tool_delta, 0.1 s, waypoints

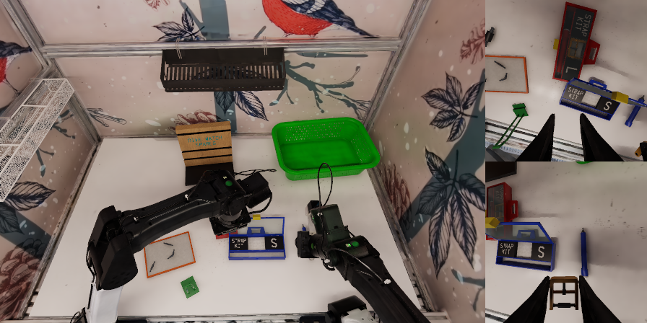R 172 777 332, -20 86 46, 98 19 7, 38. L -48 735 366, -7 98 20, 93 -1 36, 34. Camera 876, -1 77 63, 100 1 0

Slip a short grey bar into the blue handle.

R512444507496505502462 L515458494500494473491
